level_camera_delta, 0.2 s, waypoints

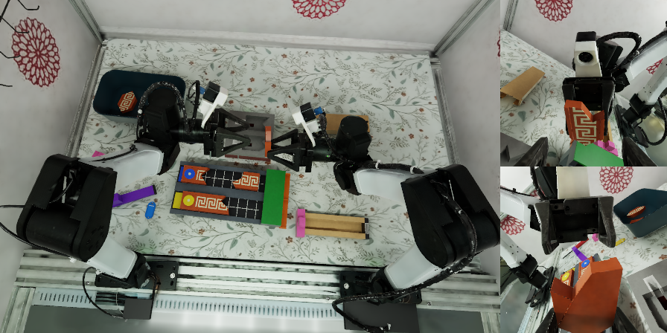R 67 643 272, -100 7 4, 7 58 81, 46. L -5 607 297, 100 6 -2, 1 -52 -85, 63. Camera 800, 2 94 34, 100 -2 0

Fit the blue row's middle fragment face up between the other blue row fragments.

R493480503511502506484 L512492495503503493501
